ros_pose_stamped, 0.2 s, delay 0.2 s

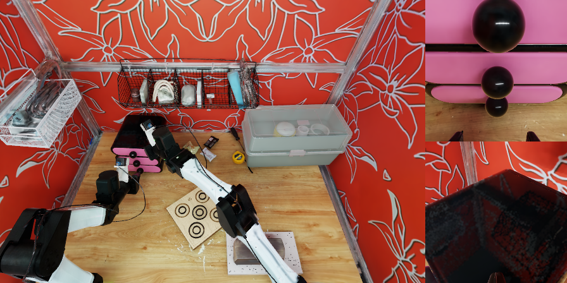R 519 208 198, 67 66 -34, 70 -71 -1, 0. L 421 282 93, 88 -4 -47, -5 -100 0, 47. Camera -74 -65 877, 66 2 -75, 2 -100 -1
right_pose: {position: {x: 0.5185, y: 0.2077, z: 0.1981}, orientation: {x: -0.759, y: -0.308, z: -0.530, w: 0.219}}
right_gripper: {position: 0.0000}
left_pose: {position: {x: 0.4213, y: 0.2820, z: 0.0930}, orientation: {x: 0.856, y: -0.021, z: 0.516, w: 0.012}}
left_gripper: {position: 0.0469}

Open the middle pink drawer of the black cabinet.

right_pose: {position: {x: 0.5174, y: 0.2067, z: 0.1953}, orientation: {x: -0.762, y: -0.313, z: -0.523, w: 0.219}}
left_pose: {position: {x: 0.4499, y: 0.2801, z: 0.0926}, orientation: {x: 0.856, y: -0.020, z: 0.516, w: 0.013}}
left_gripper: {position: 0.0460}
